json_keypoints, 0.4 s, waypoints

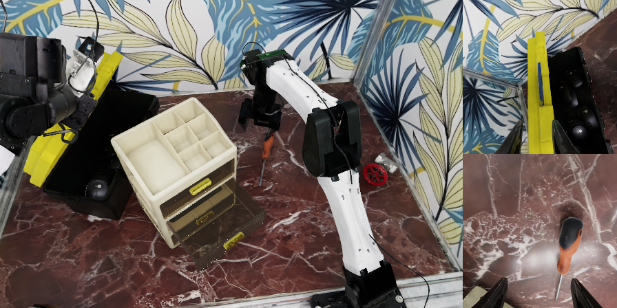R 477 -159 84, 7 6 -100, -30 -95 -8, 66. L 375 232 359, 83 7 -56, -32 -75 -57, 31. Camera -120 -7 774, 60 -8 -80, -13 -99 0
{"right": {"points": [468.4, -166.1, 203.9, 490.0, -118.3, 87.7, 464.5, -200.0, 81.1]}, "left": {"points": [276.2, 224.3, 426.1, 367.1, 213.3, 344.4, 383.6, 251.6, 373.4]}}

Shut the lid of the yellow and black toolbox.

{"right": {"points": [468.5, -166.0, 203.9, 490.3, -118.0, 87.8, 464.6, -200.2, 81.1]}, "left": {"points": [301.4, 291.9, 438.9, 375.9, 274.6, 345.2, 383.6, 303.8, 351.0]}}
